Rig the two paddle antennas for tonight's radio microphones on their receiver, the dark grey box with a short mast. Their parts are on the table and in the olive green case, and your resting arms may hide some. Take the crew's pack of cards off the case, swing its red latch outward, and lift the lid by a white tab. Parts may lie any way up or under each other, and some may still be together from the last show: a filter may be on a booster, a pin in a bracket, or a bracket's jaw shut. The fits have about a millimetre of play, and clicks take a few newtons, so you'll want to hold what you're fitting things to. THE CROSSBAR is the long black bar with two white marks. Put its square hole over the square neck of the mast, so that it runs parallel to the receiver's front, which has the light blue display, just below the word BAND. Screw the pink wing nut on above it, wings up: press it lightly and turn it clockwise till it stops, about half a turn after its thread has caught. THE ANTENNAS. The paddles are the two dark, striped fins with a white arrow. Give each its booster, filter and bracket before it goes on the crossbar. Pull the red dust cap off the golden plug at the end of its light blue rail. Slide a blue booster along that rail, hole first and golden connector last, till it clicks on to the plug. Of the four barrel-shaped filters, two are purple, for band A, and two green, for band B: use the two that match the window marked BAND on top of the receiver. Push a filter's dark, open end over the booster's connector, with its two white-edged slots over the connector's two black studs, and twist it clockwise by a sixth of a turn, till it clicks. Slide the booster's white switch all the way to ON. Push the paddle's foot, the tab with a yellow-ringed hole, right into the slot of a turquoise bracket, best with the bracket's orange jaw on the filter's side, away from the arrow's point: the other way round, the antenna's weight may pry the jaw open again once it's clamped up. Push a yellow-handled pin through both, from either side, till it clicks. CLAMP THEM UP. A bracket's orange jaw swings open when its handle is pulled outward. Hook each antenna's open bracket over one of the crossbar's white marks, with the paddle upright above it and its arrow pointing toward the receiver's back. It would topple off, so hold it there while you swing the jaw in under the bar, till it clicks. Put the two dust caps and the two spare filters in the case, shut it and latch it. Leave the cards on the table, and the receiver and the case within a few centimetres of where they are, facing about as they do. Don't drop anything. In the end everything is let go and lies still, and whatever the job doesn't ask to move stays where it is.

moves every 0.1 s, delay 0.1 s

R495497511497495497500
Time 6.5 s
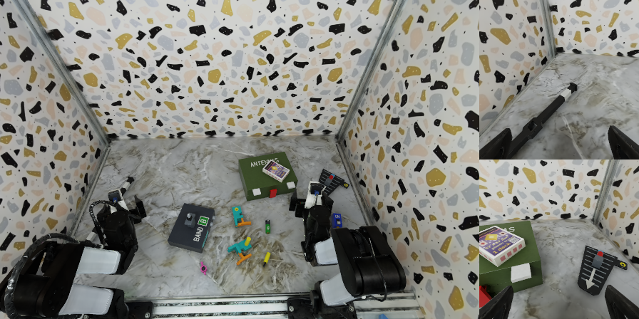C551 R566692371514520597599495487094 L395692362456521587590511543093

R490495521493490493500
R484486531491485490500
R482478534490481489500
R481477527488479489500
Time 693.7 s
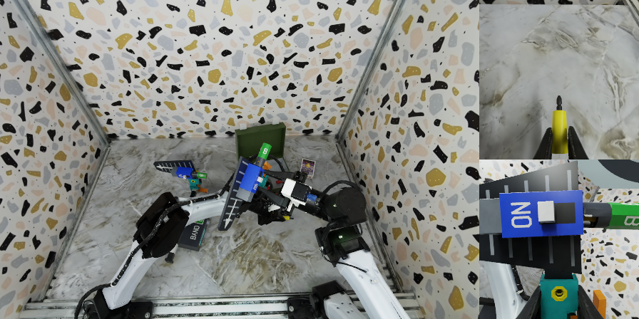C551 R512616333409479534540451577034 L541706352576564492495494400013

L496426520506515486490
L487424519505514485490
L483422514508514483490
L491427511509512482490
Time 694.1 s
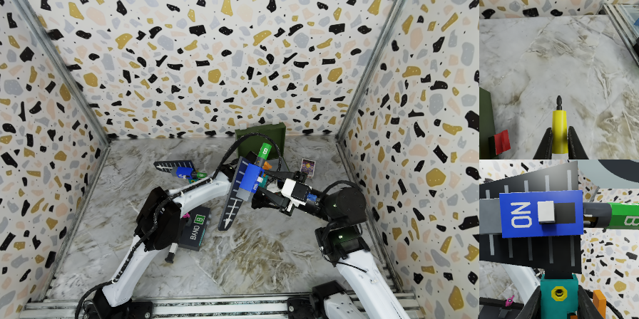C551 R512616333409479534540451577034 L536693358576563482484491402013

L486419512512512480490
L493427509512510481490
L500428509513508480490
L493418508517508477490
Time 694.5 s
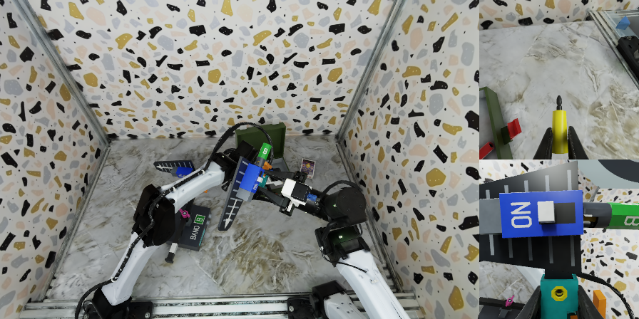C551 R512616333409479534540451577034 L531686360576560476476491403013

L495423507516507479490
L497425507516506479490
L489411509519507476490
L492418507518507478490
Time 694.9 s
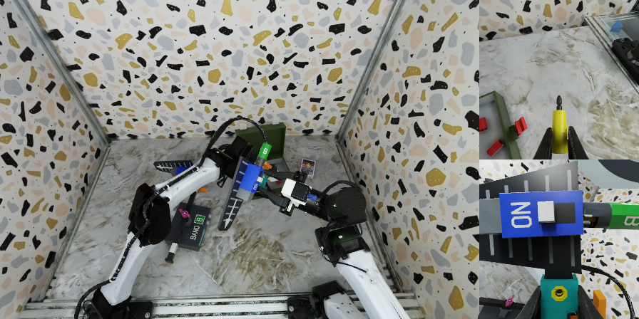C551 R512616333409479534540451577034 L528681361578557475473495404013

L495425506517506479490
L487415504521507477490
L490422502519506478490
L493427503518506479490
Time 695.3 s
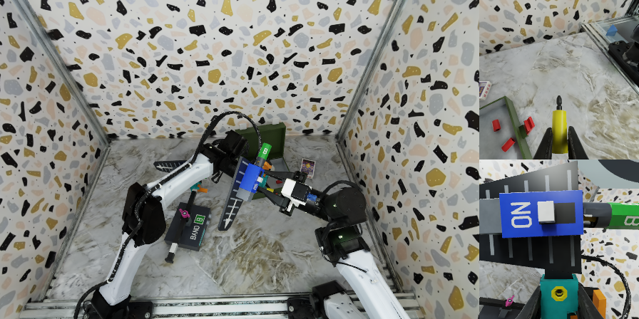C551 R512616333409479534540451577034 L524674362581553475470502405013

L486415503522507476490
L490423503520506478490
L492429503519505479490
L485418500523506477490
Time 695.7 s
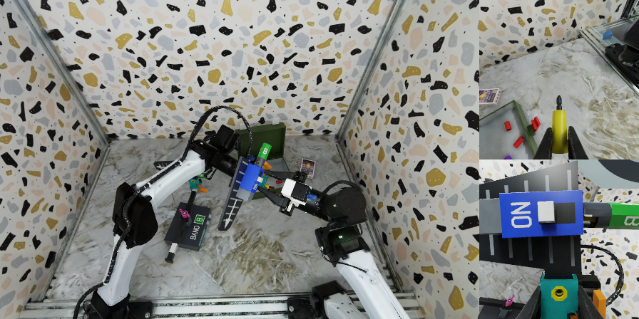C551 R512616333409479534540451577034 L520667362584550477468510406013

L488426499522506478490
L479414498527507475490
L485420500525506476490
L491428500522506479490
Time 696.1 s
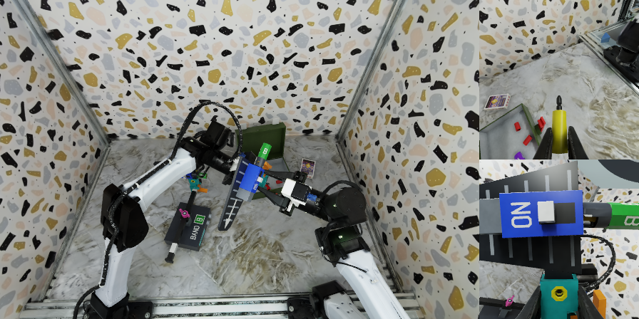C551 R512616333409479534540451577034 L515660361586546478467518408013

L485424496526507477490
L476418491530508475490
L477420492528507476490
L485423495526506478490
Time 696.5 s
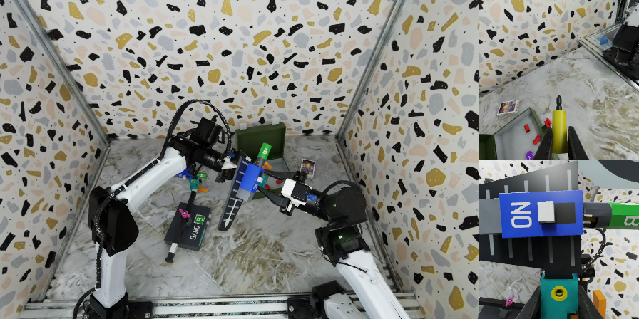C551 R512616333409479534540451577034 L510653360589541479466529411013

L484423490529507477490
L477424484531508476490
L479429486529507478490
L485431491526506480490
